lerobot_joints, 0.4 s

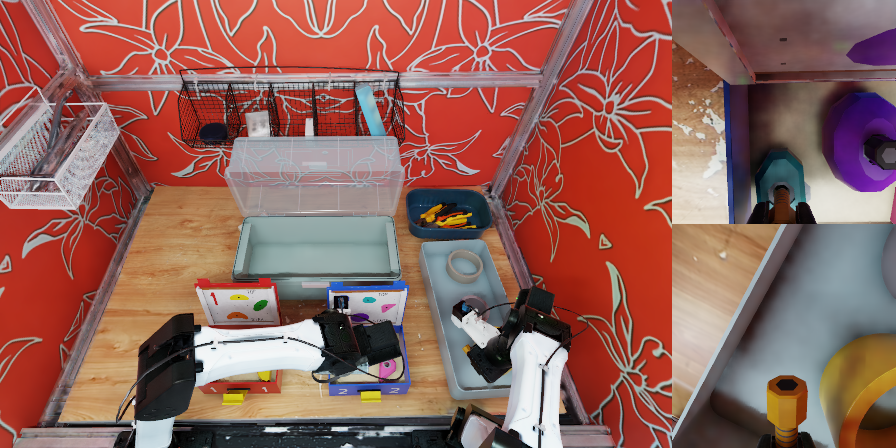R joints -29 57 41 -68 -12 -62, 152 -352 89, 20 12 -97, 54 -84 1, 9. L joints -74 112 90 -61 -21 -73, 166 -60 87, 37 0 -93, 0 -100 0, 15. Camera -132 -56 877, 64 1 -76, 0 -100 -1
{"right_j1.pos": -28.8, "right_j2.pos": 56.9, "right_j3.pos": 41.4, "right_j4.pos": -68.0, "right_j5.pos": -11.6, "right_j6.pos": -62.0, "right_grip.pos": 9, "left_j1.pos": -74.2, "left_j2.pos": 112.5, "left_j3.pos": 90.0, "left_j4.pos": -60.6, "left_j5.pos": -20.8, "left_j6.pos": -72.8, "left_grip.pos": 16}

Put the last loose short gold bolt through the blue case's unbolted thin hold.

{"right_j1.pos": -29.2, "right_j2.pos": 56.4, "right_j3.pos": 45.1, "right_j4.pos": -72.1, "right_j5.pos": -12.5, "right_j6.pos": -63.0, "right_grip.pos": 0, "left_j1.pos": -74.2, "left_j2.pos": 112.5, "left_j3.pos": 90.0, "left_j4.pos": -60.6, "left_j5.pos": -20.8, "left_j6.pos": -72.8, "left_grip.pos": 0}
